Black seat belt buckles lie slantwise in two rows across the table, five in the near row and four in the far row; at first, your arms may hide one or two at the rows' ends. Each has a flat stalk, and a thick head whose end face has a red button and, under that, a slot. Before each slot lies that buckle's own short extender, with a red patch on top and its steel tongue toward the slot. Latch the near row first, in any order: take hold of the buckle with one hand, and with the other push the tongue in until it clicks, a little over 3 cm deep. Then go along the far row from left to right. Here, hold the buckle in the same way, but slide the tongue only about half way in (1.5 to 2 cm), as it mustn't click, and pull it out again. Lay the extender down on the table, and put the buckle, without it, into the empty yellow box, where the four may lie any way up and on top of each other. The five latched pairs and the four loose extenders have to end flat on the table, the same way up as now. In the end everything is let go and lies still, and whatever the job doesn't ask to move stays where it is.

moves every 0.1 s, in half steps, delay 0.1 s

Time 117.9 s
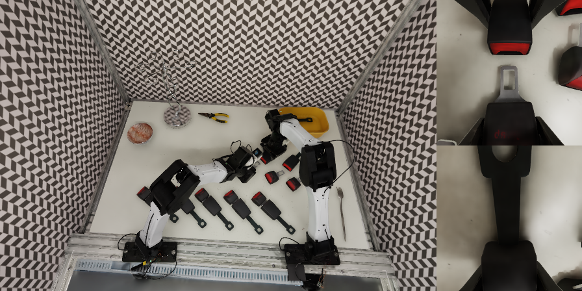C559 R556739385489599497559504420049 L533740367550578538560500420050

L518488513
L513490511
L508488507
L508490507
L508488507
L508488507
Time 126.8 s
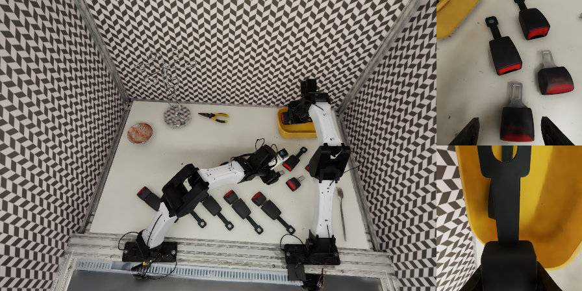C559 R582716425487589544512546412049 L558726361564570533545500411064

R516456537523510501490 L492538482492506511500
R517462534522510502490 L492538482492506511500
R519466533519510501490 L492538482492506511500
R519470533519510501490 L491534484492506511500
R516470528516508500490 L490526487494504510500
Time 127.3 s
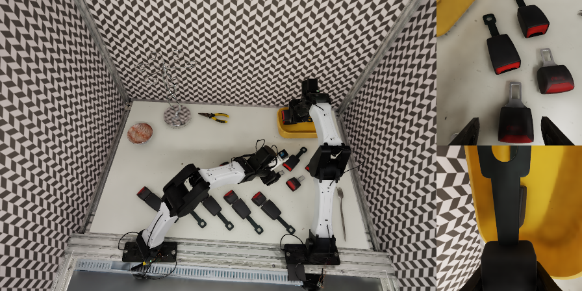C559 R584716427488587548508549413049 L558729360563571530544499410064

R512460525518508499490 L492514490497504506500
R511452524518506499490 L495504496
R508450523518506499490
R510450522518504499490
R510450522518504499490
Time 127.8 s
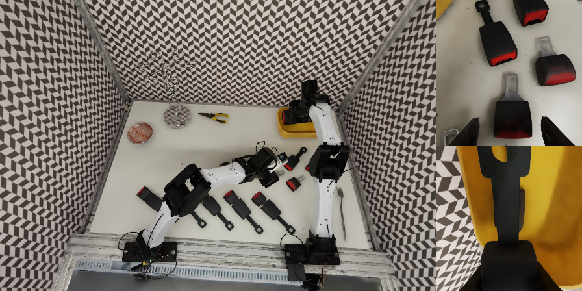C559 R584717428488587548507549413049 L557731358561574528542499409064

R507452521518504499490
R506456515515502498490
R503462510511502499490
R502466503508500498490
R502468499506500499490
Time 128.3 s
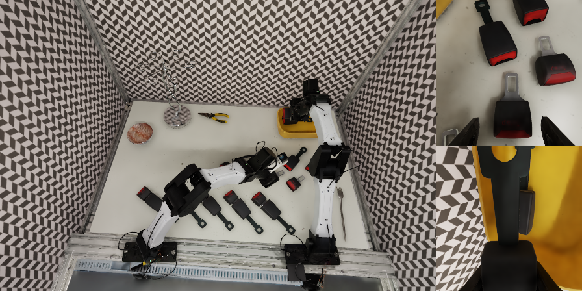C559 R585715431488584553506554416049 L557731358561574528542499409064

R501476497
R501482497
R503494496
R501508497
R501514497
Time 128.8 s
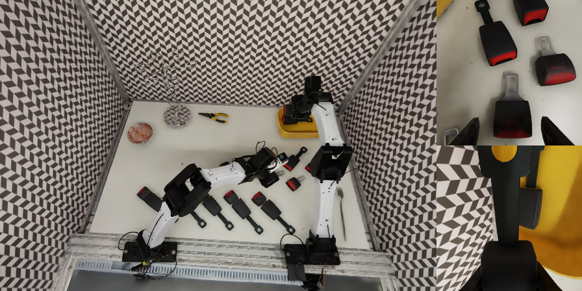C559 R585710431488582556506557418049 L557731358561574528542499409064

R501514497
R501514497
R501512497
R502508499
R500506500
R500504500
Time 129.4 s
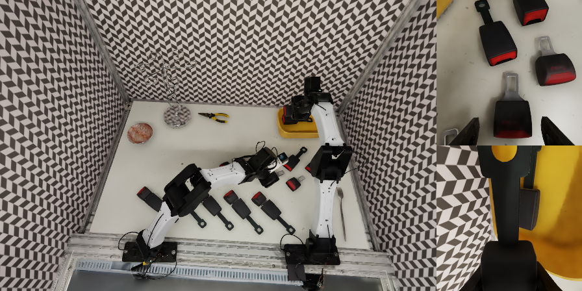C559 R585711431489583555506556417049 L557731358561574528542499409064

R500504500
R500504500
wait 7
R500510500497502499490
R500516500
R497538499491504500490
R496558497488504502490
R495582496482504501490
R494606494476504502490
R495616491476504502490
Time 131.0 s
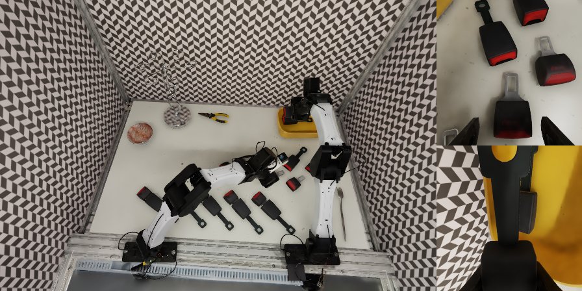C559 R585716431490585552506553415049 L557731358562574528542499409064

R494610490476504502490
R494578490485504502490
R494556494491504500490
R495540496494504501490
R496524497
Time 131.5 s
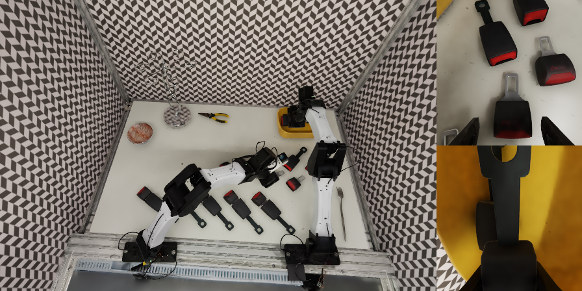C559 R586730429490589544505545411049 L557731358562574528542499409064

R496514500497502502514
R495514498497502502511
R494516497495502503508
R493516495495502503500
R495516496495502503500
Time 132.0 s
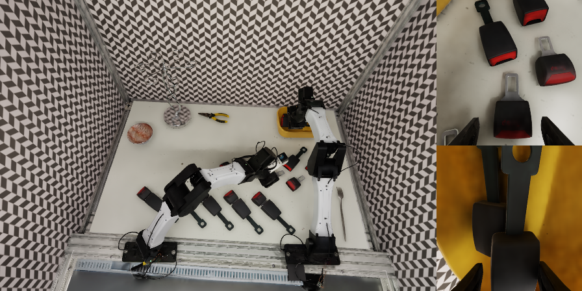C559 R586730430490589545504546411059 L557731358562574528542499409064

R495516496
R497504495
R496492493
R495462491500500500500
R496436489504500500500
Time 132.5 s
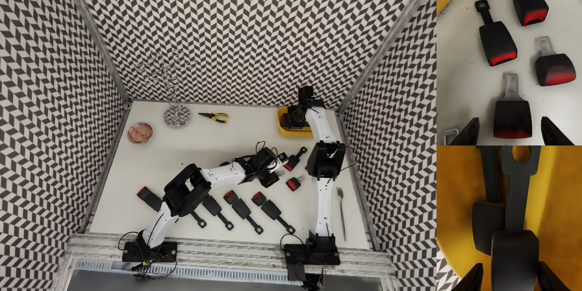C559 R586728430490589545503546411059 L557731358562574528542499409064

R496438489
R497414486509498500500
R496388489516498500500
R497398486513498499500
R496418477507496501513
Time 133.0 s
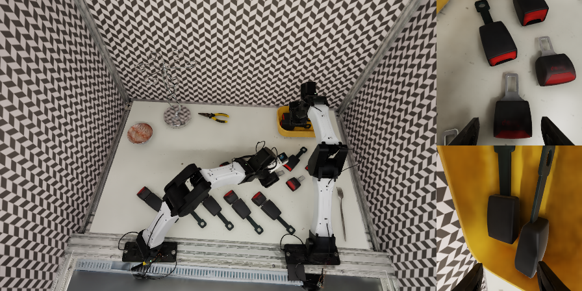C559 R586717430491586551503551414059 L557731358562574528542499409064

R497446465497492499513
R494470439485480497507
R492476420476470495500
R491474402471462493500
R491476390467456493500
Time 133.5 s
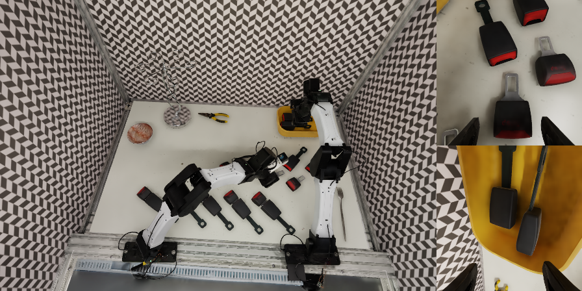C559 R584714423488589543512544411072 L557731358562574528542499409064

R491484381463454495500
R493488376460452495500
R496486402471464498500
R496488399473464497500
R497490392473462497500
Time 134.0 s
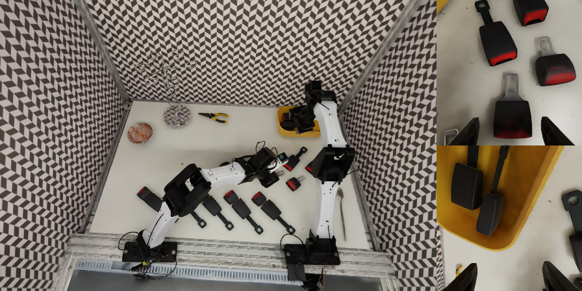C559 R583713408484596523535527410072 L557731358562574528542499409064

R498488407478466498500
R498486405478464498500
R497488401478460498500
R498490410479466500500
R497488403478464498500
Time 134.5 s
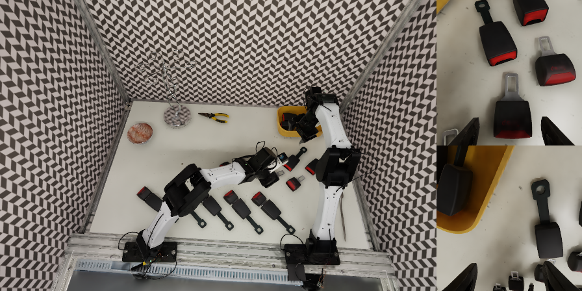C559 R583714393483598507553515417072 L557731358562574528542499409064

R496490399477462499500
R496502399476464498500
R498510410478468498500
R501530436485476497500
R501542456490484499500
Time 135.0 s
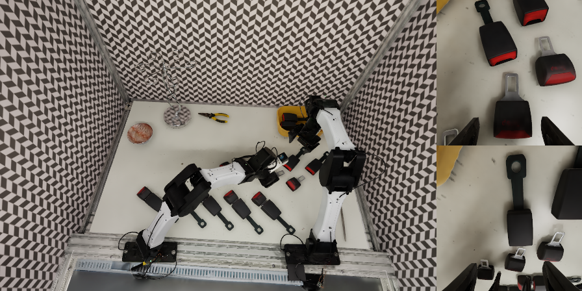C559 R582717380483598493567506426072 L557731358562574528542499409064

R502538474496488497500
R499530482499492498500
R499522487502494499500
R498518485
R497514483
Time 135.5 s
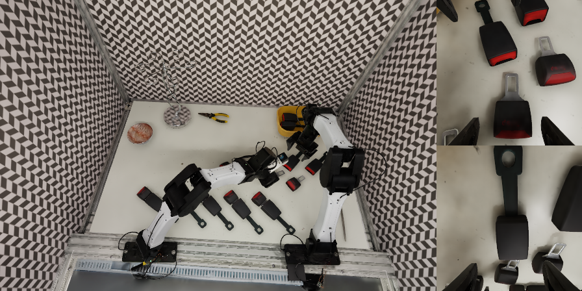C559 R583726379484598492569505427072 L557731358562574528542499409064

R497508483
R497504483
R498504480
R496508477496496500500
R498510476493496499500
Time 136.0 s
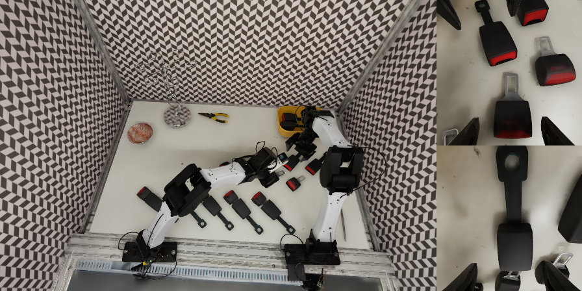C559 R583729380484598494569507428072 L557731358562574528542499409064

R497506474493496499500
R498502476493496499500
R497502474493496499500
R496500472493496499500
R496500472493496499500
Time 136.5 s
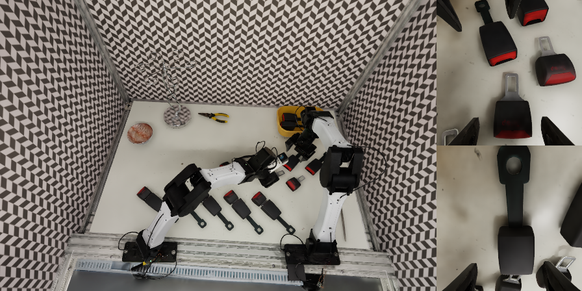C559 R583730380484599494569507428072 L557731358562574528542499409064

R496500472493496499500
R496494477493496499500
R498490485
R499488489
R501492493
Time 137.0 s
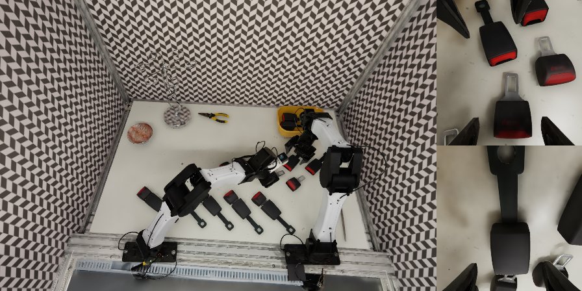C559 R582730377484598491570505429072 L557731358562574528542499409064

R501496497
hold
hold
hold
hold
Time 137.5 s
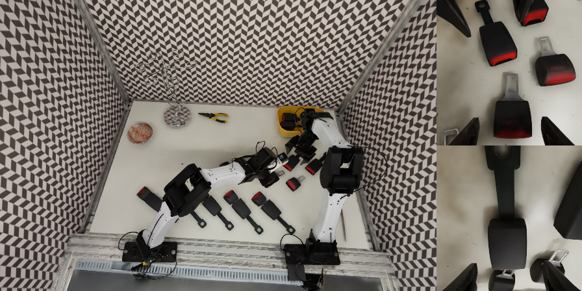C559 R582730377484598490570504429072 L557731358562574528542499409064

hold
R499510503 L500508500500500500508
R499518503 L502516499500500500508
R499530503 L502526499500500500505
R499538503 L503532498
R499542503 L503536498
R498540505 L503540498
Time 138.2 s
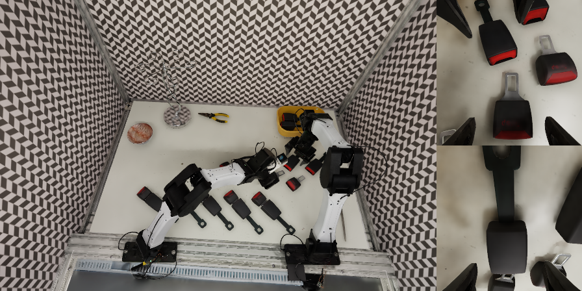C559 R582732377484598491570504429072 L557732358562573528542499409072

R497540504 L503542498
R499538503 L503542498
R498540501 L503548496
R498542501 L502554495
R499544498 L502560495497500506500
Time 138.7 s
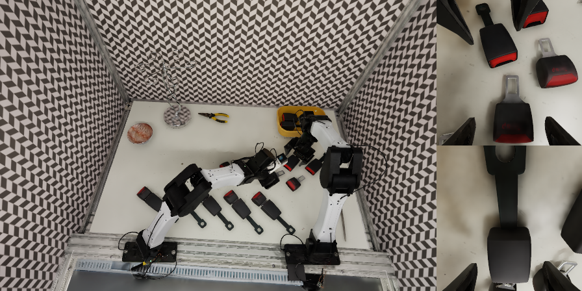C559 R582734377484598492570506429072 L558732359564571530542500409072

R499540498493500499500 L501560493497500506500
R499536498493500499500 L501558493497500506500
R499532498493500499500 L499554494495500507500
R498528501 L500550496495500507500
R498526501 L500548496495500507500
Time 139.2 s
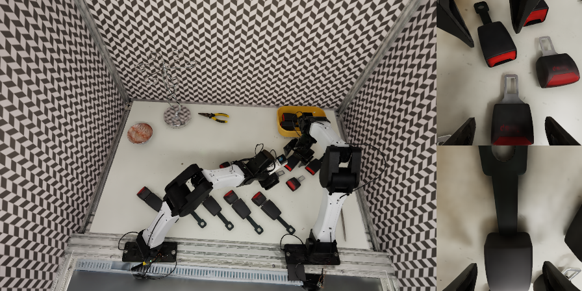C559 R582736377484598491570505429072 L558734358564571530542500409072

R498526501 L500548496495500507500
R499520503 L500540496497500506500
R500510504 L501520497
R500502504
R500498504 L504492503
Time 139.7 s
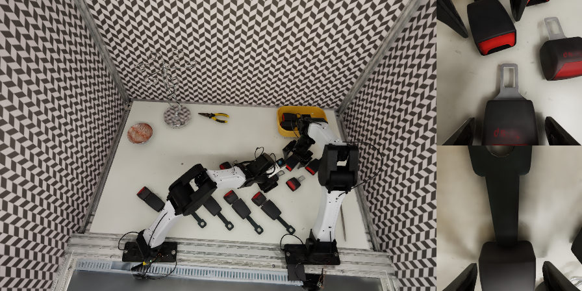C559 R582739377484598488570503429072 L557740357561574528542499409072

L502492503
L502494503
L503494501
L501494502
L501494502
L503494501
L501496502
L501494502
R500500500500500500462 L501494502499500498462
R500500500500500500462 L501496502499500498462
R500500500500500500480 L501496502500500500480
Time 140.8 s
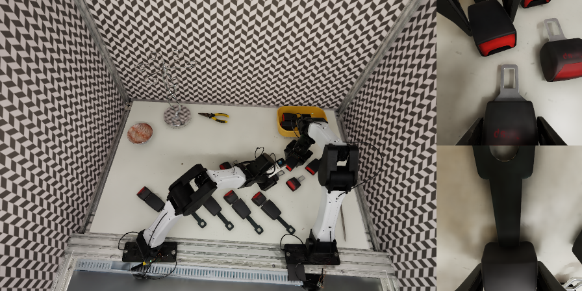C559 R582739377484598489570503429049 L557740358561574528542500409050

R500500500500500500486 L501496502500500500485
R500500500500500500486 L501496502500500500485
R500500500500500500486 L500498500500500500485
L499494498500496500490
L501488497498492501490
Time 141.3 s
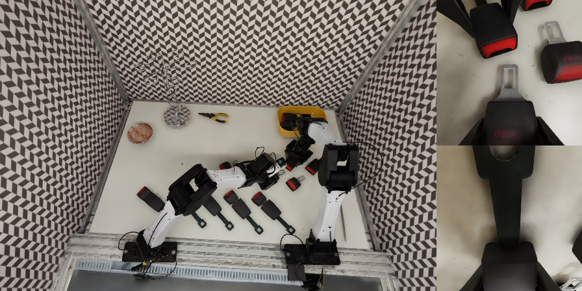C559 R582739377484598489570503429049 L558740358562573529542500409050

L504488495497482504490
L509484491497472504490
L510486490496462505490
L508496489495454507490
L503502496495454507490
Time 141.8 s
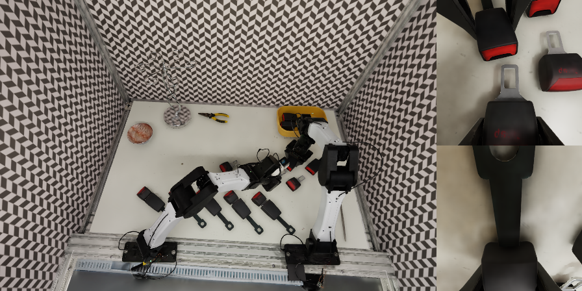C559 R582739377484598489570503429049 L561736356556575536555499417050

L497512502496458509490
L489528509495468512490
L486536512495476512490
L490534515497486511490
L496528514498492508490
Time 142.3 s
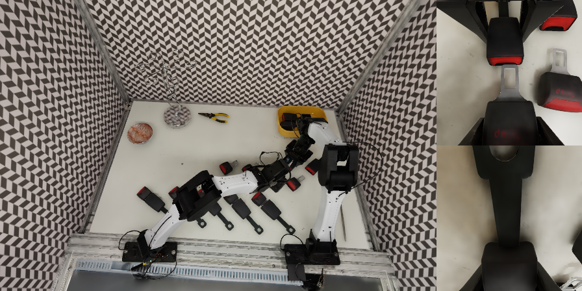C559 R582739377484598489570503429049 L563736356548576544569498427050

L497522511499494507490
L497520506501496506490
L493520504501496506490
L491520505501496506490
L491520505499496507490
